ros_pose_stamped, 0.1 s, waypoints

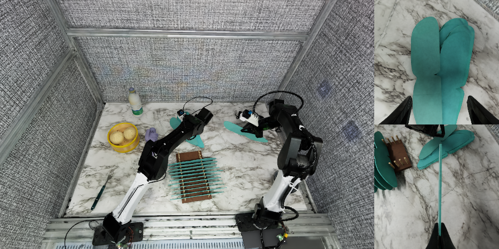R 395 -303 152, 26 65 -72, 93 -35 2, 2. L 479 -29 71, 59 15 -80, 51 -83 22, 70. Camera -123 50 896, 61 -7 -79, -8 -100 3
right_pose: {position: {x: 0.3945, y: -0.3032, z: 0.1522}, orientation: {x: -0.761, y: -0.528, z: -0.314, w: 0.208}}
right_gripper: {position: 0.0018}
left_pose: {position: {x: 0.4788, y: -0.0289, z: 0.0713}, orientation: {x: 0.903, y: 0.288, z: 0.319, w: 0.019}}
left_gripper: {position: 0.0700}

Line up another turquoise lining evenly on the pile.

right_pose: {position: {x: 0.3952, y: -0.3026, z: 0.1509}, orientation: {x: -0.760, y: -0.526, z: -0.311, w: 0.220}}
right_gripper: {position: 0.0000}
left_pose: {position: {x: 0.4761, y: -0.0208, z: 0.0594}, orientation: {x: 0.897, y: 0.291, z: 0.331, w: -0.020}}
left_gripper: {position: 0.0701}
